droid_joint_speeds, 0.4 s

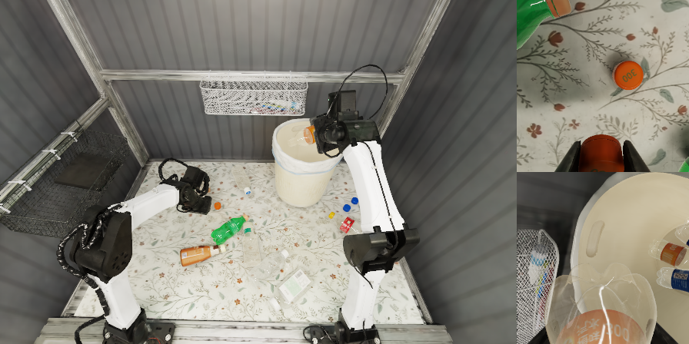R joints 7 114 138 -60 1 76, 520 -245 372, 80 7 -60, -55 -32 -77, 59. L joints -17 110 79 -38 0 -7, 417 179 64, 33 -11 -94, -19 -98 4, 29. Camera -62 -59 809, 68 2 -74, 2 -100 -1

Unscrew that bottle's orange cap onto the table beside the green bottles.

[0.00, 0.00, 0.00, 0.00, -0.01, 0.01, 0.79, 0.00, 0.09, -0.09, 0.19, 0.01, -0.01, 1.00]
